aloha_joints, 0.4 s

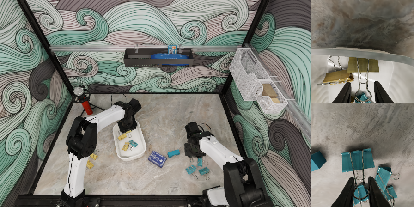R joints 14 79 44 -45 6 16, 240 -261 52, 18 -6 -98, -4 -100 5, 19. L joints -30 125 99 -60 -9 -54, 391 109 50, 14 9 -99, 41 -91 -2, 37. Camera -134 -60 893, 66 0 -75, 0 -100 0
[-0.521, 2.183, 1.731, -1.044, -0.148, -0.940, 0.39, 0.245, 1.382, 0.760, -0.785, 0.100, 0.283, 0.21]

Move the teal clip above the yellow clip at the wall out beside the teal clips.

[-0.519, 2.184, 1.724, -1.035, -0.138, -0.938, 0.40, 0.256, 1.390, 0.758, -0.779, 0.124, 0.300, 0.00]
